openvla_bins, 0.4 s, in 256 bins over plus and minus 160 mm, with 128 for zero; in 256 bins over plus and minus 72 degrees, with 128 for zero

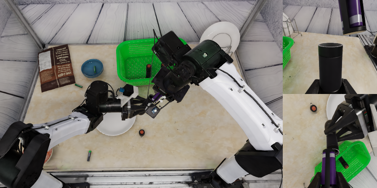R 65 -5 603, -27 29 92, -79 -61 -4, 21. L 13 42 695, 98 1 18, 9 83 -55, 27. Camera 800, -1 -49 -87

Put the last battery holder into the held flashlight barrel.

128 128 129 128 128 128 0 128 128 128 128 128 127 0
